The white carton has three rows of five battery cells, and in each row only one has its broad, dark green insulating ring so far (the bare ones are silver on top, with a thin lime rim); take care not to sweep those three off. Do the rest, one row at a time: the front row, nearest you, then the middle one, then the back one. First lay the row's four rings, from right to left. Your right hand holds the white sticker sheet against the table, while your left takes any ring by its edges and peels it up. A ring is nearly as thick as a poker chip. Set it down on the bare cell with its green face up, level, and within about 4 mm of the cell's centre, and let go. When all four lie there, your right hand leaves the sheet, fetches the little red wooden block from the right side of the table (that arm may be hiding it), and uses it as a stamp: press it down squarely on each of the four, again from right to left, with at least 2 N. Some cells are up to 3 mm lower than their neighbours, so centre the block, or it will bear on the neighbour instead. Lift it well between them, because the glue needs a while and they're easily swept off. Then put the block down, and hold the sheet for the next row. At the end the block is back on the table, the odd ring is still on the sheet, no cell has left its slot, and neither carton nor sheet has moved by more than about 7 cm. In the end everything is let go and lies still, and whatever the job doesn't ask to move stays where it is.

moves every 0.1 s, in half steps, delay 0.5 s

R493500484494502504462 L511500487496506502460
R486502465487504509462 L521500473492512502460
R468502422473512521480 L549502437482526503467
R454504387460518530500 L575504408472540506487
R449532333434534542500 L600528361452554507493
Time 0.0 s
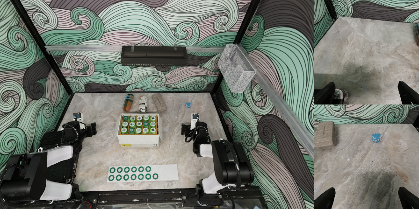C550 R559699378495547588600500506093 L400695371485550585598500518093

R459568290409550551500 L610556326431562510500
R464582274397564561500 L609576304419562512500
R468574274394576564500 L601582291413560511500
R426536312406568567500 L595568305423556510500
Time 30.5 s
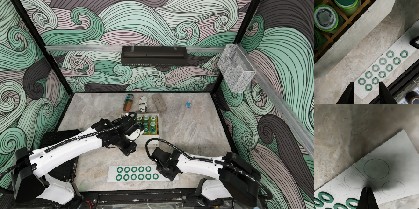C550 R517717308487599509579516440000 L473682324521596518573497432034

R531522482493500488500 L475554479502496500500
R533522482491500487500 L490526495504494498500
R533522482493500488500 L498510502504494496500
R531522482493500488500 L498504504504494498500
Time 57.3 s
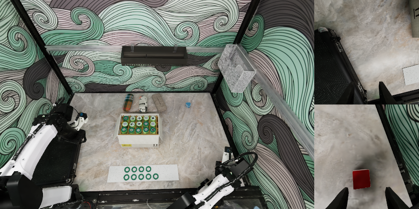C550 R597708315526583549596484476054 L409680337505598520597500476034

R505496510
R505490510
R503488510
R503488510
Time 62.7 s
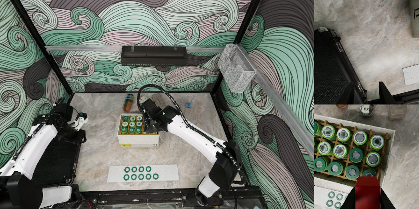C550 R500669352486589543597504524029 L409680337505598520597500476034

R504508502
R504504500
hold
hold
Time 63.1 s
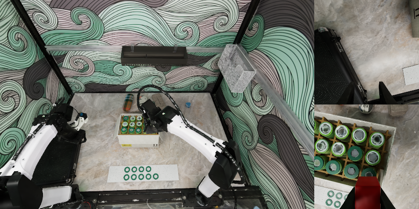C550 R501670352487590542597503524029 L409680337505598520597500476034

hold
hold
hold
hold
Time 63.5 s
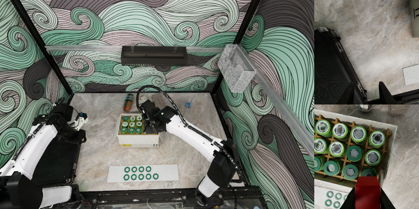C550 R501671352488591541597503524029 L409680337505598520597500476034

R491480524512502507490
R481462547521504511490
R486474539516504509490
R491488526508502504490
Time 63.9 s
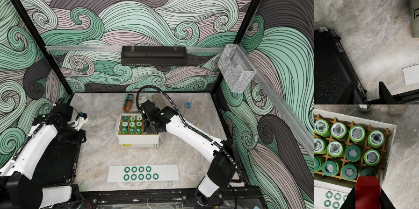C550 R501671352488591541597502523029 L409680337505598520597500476034

R498510504496500498490
R506526492488498493490
R506520492488498495490
R504512494492498498490
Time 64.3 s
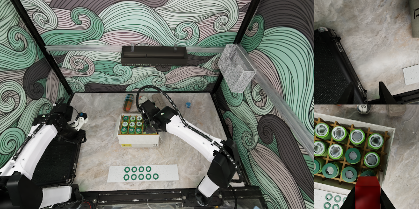C550 R500671354488589544597502523029 L409680337505598520597500476034

R502506496
hold
hold
hold
